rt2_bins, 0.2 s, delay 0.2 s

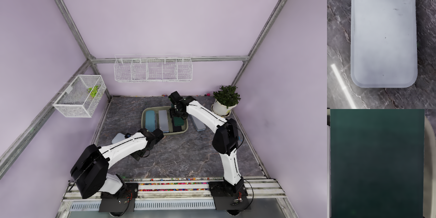R 440 -49 127, 40 1 -92, 7 -100 2, 68. L 213 216 82, 23 44 -87, 88 -48 -2, 88. Camera -53 57 795, 63 0 -77, -1 -100 -1

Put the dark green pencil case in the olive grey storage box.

0 127 129 106 129 128 125 180 128 128 128 128 128 128 0
